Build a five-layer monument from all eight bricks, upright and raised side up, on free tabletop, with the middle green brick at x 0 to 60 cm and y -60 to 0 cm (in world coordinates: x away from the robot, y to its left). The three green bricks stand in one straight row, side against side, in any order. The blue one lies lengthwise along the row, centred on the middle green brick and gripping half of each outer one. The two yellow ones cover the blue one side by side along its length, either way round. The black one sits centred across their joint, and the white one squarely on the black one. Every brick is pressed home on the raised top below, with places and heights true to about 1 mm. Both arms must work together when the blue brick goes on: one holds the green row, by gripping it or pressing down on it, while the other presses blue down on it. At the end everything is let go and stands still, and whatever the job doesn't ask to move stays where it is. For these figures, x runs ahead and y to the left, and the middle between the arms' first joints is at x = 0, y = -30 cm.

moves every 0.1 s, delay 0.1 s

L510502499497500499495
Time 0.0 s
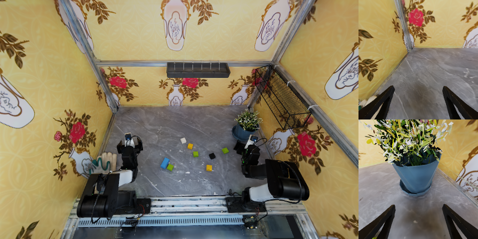C550 R607703371531536588594505465092 L421691370467523592594514530093

L520504499494501498495
L532504498491501496491
L535502498490499495494
L526502498491497495500
L524507496488496495494
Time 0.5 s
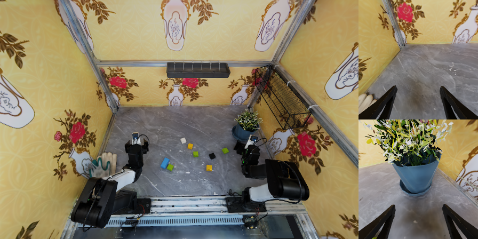C550 R607703371531536588594505465092 L434692370475531592597513522083

L526509494486495496494
L533506494486496495500
L536506494485496495495
L533511492483495496495
L533513491482495497500
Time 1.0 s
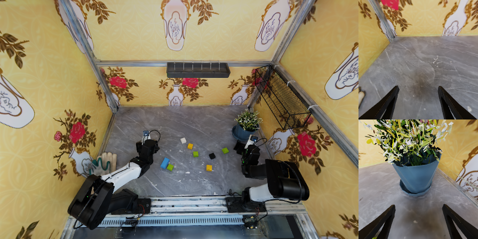C550 R607703371531536588594505465092 L452694370481548585598510516073

L532513490482495497494
L532511490483496497494
L532510490483496497500
L534509490483497498494
L536509490483497497494
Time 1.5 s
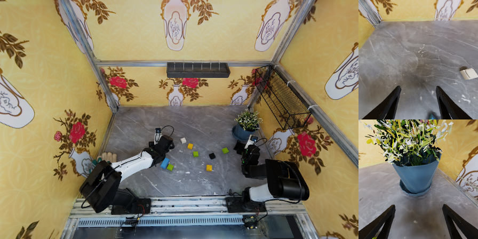C550 R607703371531536588594505465092 L468696368484564575599508514067

L537510489482498497500
L537511488481499497494
L537511488481499497494
L537511488480500498500
L538511487480500498500
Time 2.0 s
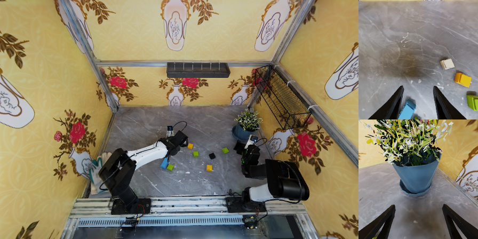C550 R607703371531536588594505465092 L486699367489578561599505511057

L538510487479500498500
L536510486480500499500
L535511486479501499500
L535512484478501500500
L531511484479501500500
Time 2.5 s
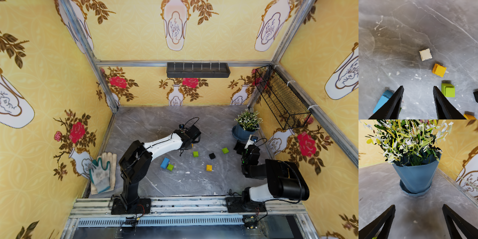C550 R607703371531536588594505465092 L504701366495590544600502507057

L531512483478502501500
L528512483477502501500
L525512484479502502500
L519513483479501502500
L513512481481501503500
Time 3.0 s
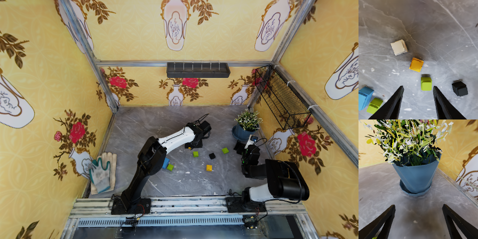C550 R607703371531536588594505465092 L522705365502598522600498504057

L509510483482501503500
L505509484485501504500
L502508485487501504500
L499509486488501504500
L498510487490501504500
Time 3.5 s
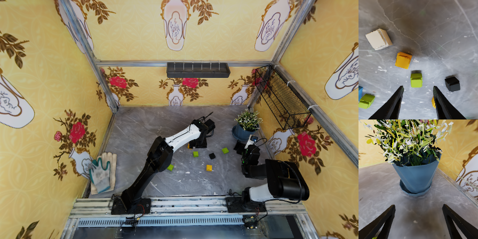C550 R607703371531536588594505465092 L527707363503600509600497503057

L497511489490501504500
L497511491491501504500
L497510492492501504500
L495507492494501504500
L493505491495501504500
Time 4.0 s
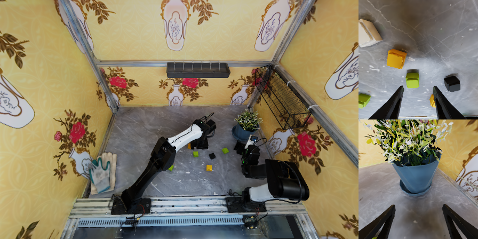C550 R607703371531536588594505465092 L530710362503600502600497502057

L493503493496501504500
L493503493496501504500
L493503493496501504500
L493503494497501504500
L494503495497501504500
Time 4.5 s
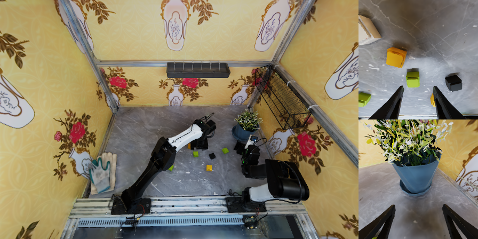C550 R607703371531536588594505465092 L529710361502600500600498502057

L496503497498500503500
L497502498
L498501499
hold
hold
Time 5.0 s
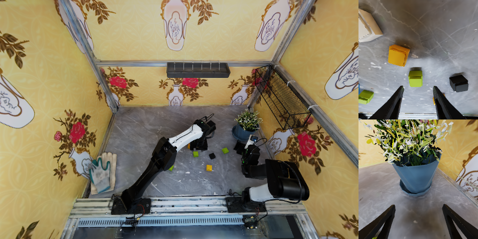C550 R607703371531536588594505465092 L528711360499600498600501501057

hold
L497505497500498499500
L494510493500496499500
L496512493501496499500
L504503500504496495500
L510496507506497493500
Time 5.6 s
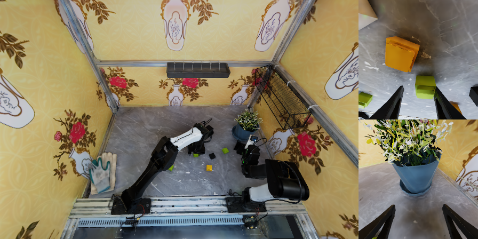C550 R607703371531536588594505465092 L523719356494600493600507503057

L510495507506498493500
L509495506505499494500
L508497505504499495500
L507497505504499495500
L507497505504499496500
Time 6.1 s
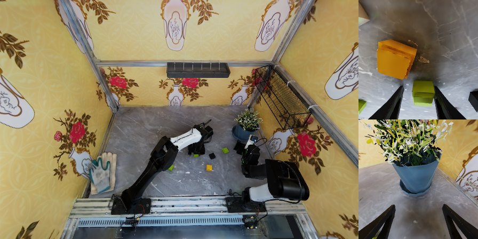C550 R607703371531536588594505465092 L524721357497600495600504504057

L506497504503499496491
L506497504503499496491
L504497503502499497489
L503496502502499498493
L502496502502499498491
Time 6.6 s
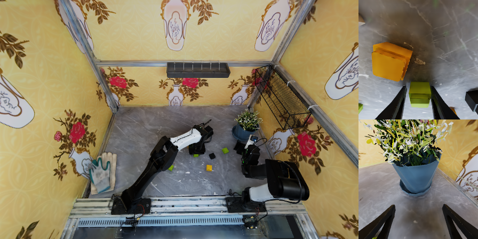C550 R607703371531536588594505465092 L526721358499600496600501504043

L501497501502499499494
L500497501501499500460
L499497501501500500463
L496489501501497500470
L494481501500495500470
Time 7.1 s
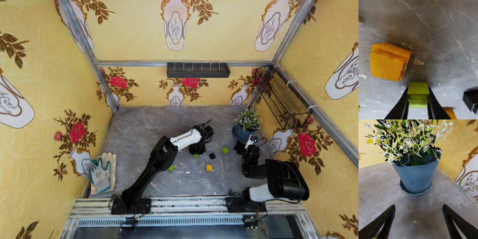C550 R607703371531536588594505465092 L526721358500600497600500506031

L485479501500487500470
L476479502500481500490
L467484504500475500490
L463488507501472500490
L465494508501471500490
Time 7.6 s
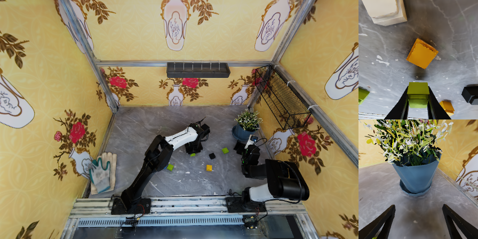C550 R607703371531536588594505465092 L519716357500600497597501524031

L467497508502471499490
L470499509502472499490
L472499509502474499490
L481499509503479499490
L484500508502482499490
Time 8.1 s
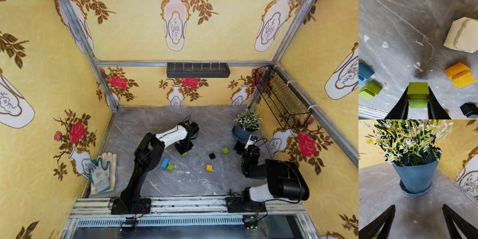C550 R607703371531536588594505465092 L505715359499600496583503555031

L487501506502484499490
L487502506502485499490
L487502506501486499490
L492500506502490499490
L495501505502492499490
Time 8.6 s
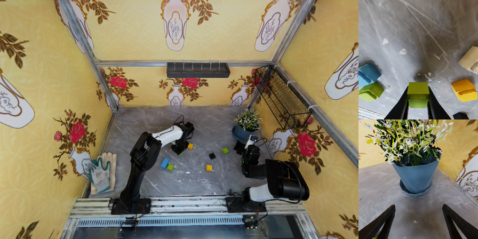C550 R607703371531536588594505465092 L499717360499600497572502570031

L496503504501493499490
L496505503501494499490
L495506504501494499490
L496504504501495499490
L498501504501496499490
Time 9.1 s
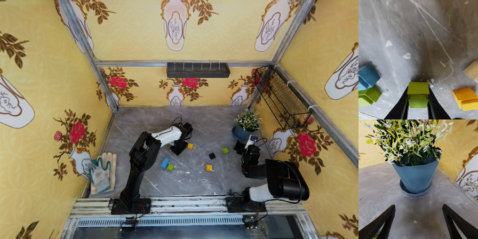C550 R607703371531536588594505465092 L498719360500600498566502575031

L499499504
L499498503
L498498502
L498498502
L498499502
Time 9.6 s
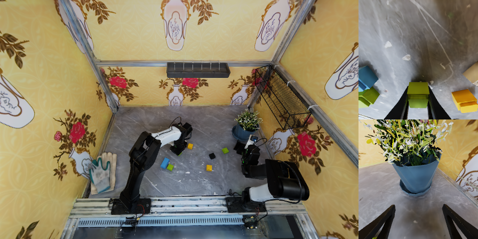C550 R607703371531536588594505465092 L498719361500600499565501576031

L499499501
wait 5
L500503501
L500506502
L500506502
L500506502
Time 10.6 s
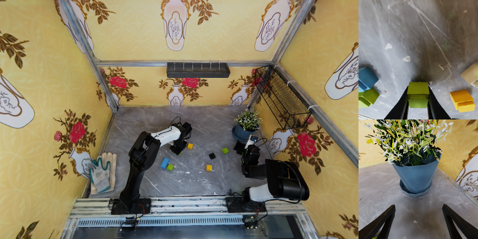C550 R607703371531536588594505465092 L498719361501600499564500577031

L499506501
L499506500
L499506500
L499506500
L499506499499501500528
L499506499499501500528
L500502499499500500524
L501497500
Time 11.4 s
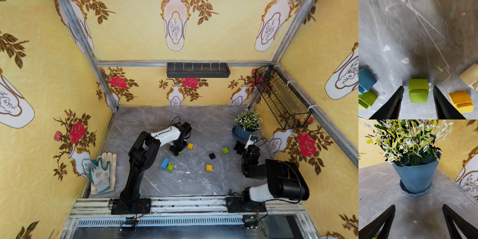C550 R607703371531536588594505465092 L497720362501600500564499577057

L502490501
L502484501
L500475496499499500500
L496470489499498500500
L489472475499495500500
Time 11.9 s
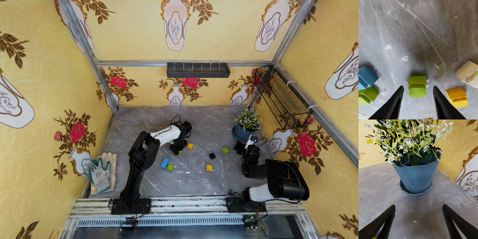C550 R607703371531536588594505465092 L497717362501600499564501577057

L485472465500492500500
L484478462500491500500
L485486462500490500500
L487492464500491500500
L488494466500491500500
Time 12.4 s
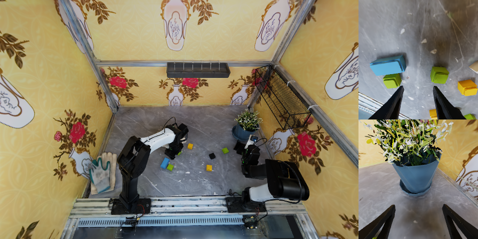C550 R607703371531536588594505465092 L489711348500600498556502583057

L495493481501494499500
L498495486502494498500
L498497487502495498500
L496499483501495499500
L498496486502496499500
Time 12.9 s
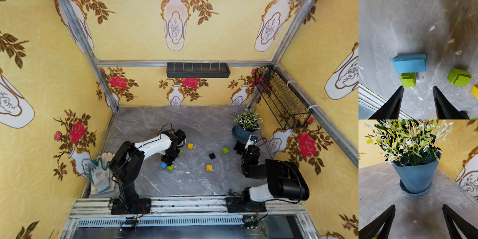C550 R607703371531536588594505465092 L486711341499600497550503586057

L500496489502496498500
L500498492502497498500
L501501494502497499500
L502502494502497499500
L502503495502498499500
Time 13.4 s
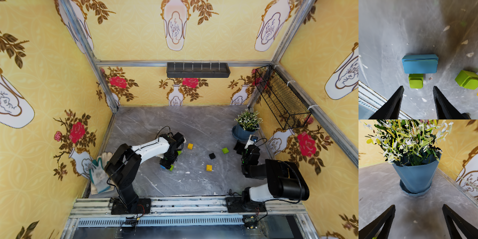C550 R607703371531536588594505465092 L484712338499600497547503588057

L502501496
L502498498
L503495499
L503495499
L503495499
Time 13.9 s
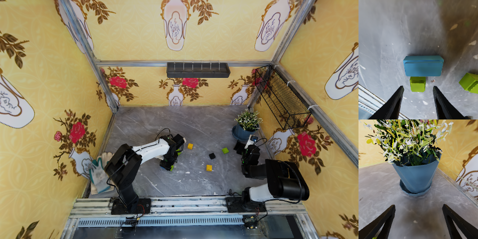C550 R607703371531536588594505465092 L484714337499600498545502589057

L502495499
L502496499
L500497499
hold
hold
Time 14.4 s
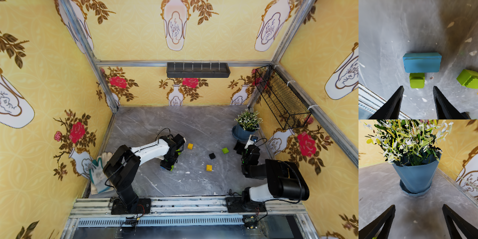C550 R607703371531536588594505465092 L485713337501600499545500589057

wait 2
L500506499
L501511498500499499500
L502515498
L503517500
L505515502
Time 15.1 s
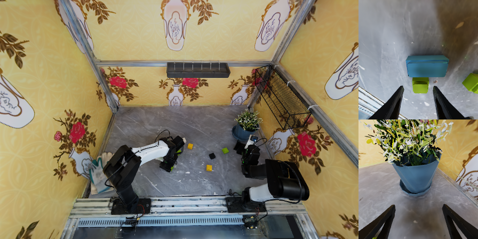C550 R607703371531536588594505465092 L484716335500600499545501589057

L505515503
L504512503
L503510502
L502507501500500500491
L502507501500500500491
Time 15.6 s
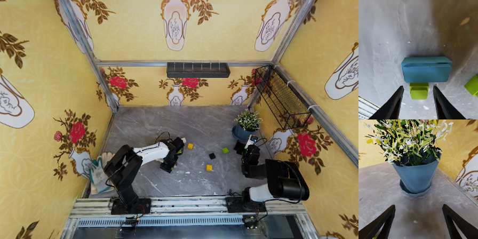C550 R607703371531536588594505465092 L484718336502600501544499590056

L501507500499500500488
L501506501499500501493
L500504500499500500491
L501501500500500500494
L501499501500500500460
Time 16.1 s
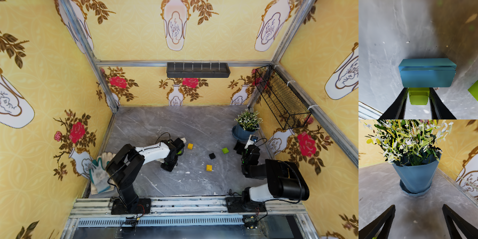C550 R607703371531536588594505465092 L485720336501600500544499590039

L500500500500500500463
L502492501500501500470
L503485502500501500470
L512479511500504500470
L521475520500507500490
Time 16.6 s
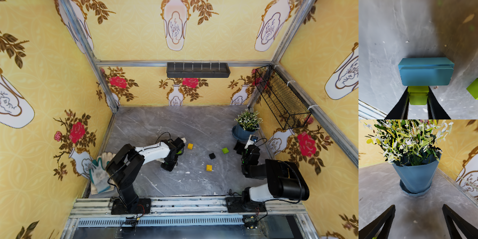C550 R607703371531536588594505465092 L486718337501600500545499590030

L528480527499510500490
L527488526498512502490
L520494519497511503490
L519496516497511503490
L518498515497510503490
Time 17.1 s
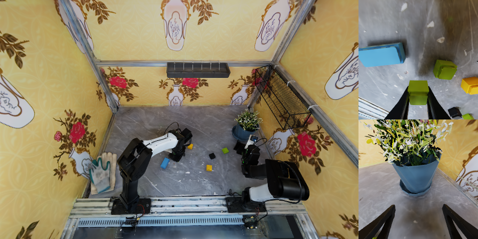C550 R607703371531536588594505465092 L497713348502600502552497585030

L517499515497510502490
L510500508497507502490
L506502504498507502490
L505504503498506501490
L507505505498506501490
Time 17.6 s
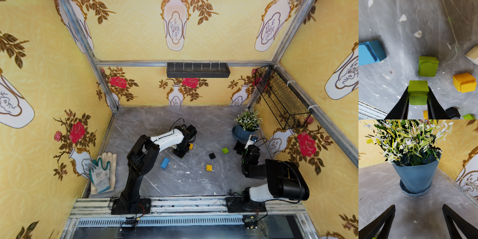C550 R607703371531536588594505465092 L502714354501600500559499581030

L508505505499506501490
L507503504499505500490
L505503502499504500490
L504504502499503500490
L504506502
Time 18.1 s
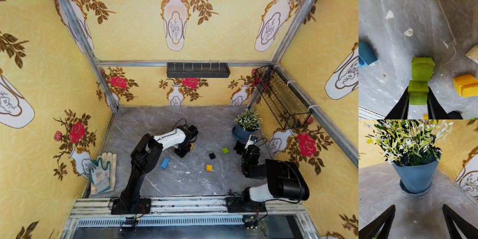C550 R607703371531536588594505465092 L504717355500600499562501578030

L504506502
L504503503
L504501502
L504501502
L503500501
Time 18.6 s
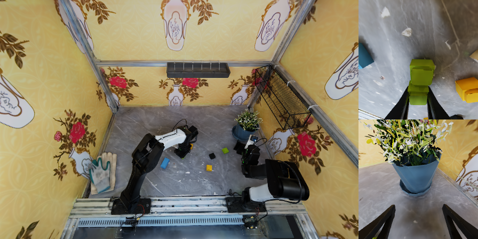C550 R607703371531536588594505465092 L504719355499600499562502578031

L503500501
L503500501
L503500501
L503500501
L503499501
L502499501
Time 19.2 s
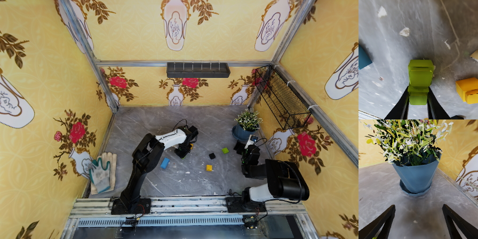C550 R607703371531536588594505465092 L505719355499600498564502577031

hold
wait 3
R493502499494496502494 L498501502
R486504497487492503494 L497502503501500499490
R480503497482489504491 L495503504
R477504497479486505494 L494504504
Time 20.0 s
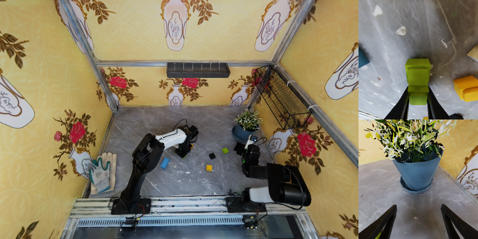C550 R605702371527541587595505468084 L506719356501600500564500577031

R474514493474485505491 L492505502
R472521489470484504494 L490505502
R471521487470484503491 L490505501
R472517486471484503494 L491505499
R473514485472484502491 L492505498
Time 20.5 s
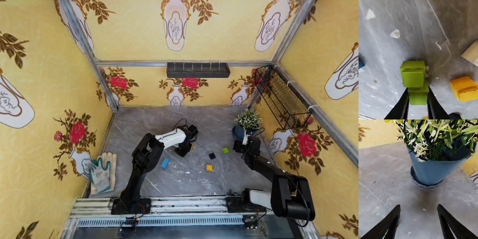C550 R598703371513563577598503481071 L506719358502600501565498576031

R473515485472484501494 L492505498
R473515484471483501492 L493503499
R474515483471484500494 L495502500
R476513483472484499493 L497501500501500500528
R476511482473484498500 L497501500501500500528
